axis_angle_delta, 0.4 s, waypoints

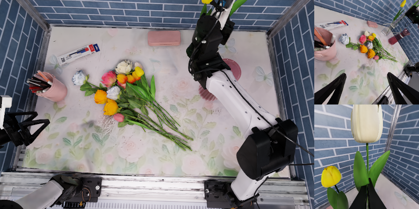R 574 -220 307, 82 -57 -2, -57 -82 7, 2. L 236 380 196, 59 -59 -54, -35 -80 49, 92. Camera 146 -9 747, 26 0 -96, 3 -100 1

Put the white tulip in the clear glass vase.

right position: -0.6 1.0 -4.5; rotation: 0.42 -0.91 -0.02 5.2; gripper: 0.0
left position: 0.0 0.0 0.0; rotation: 0.08 -0.95 0.30 0.1
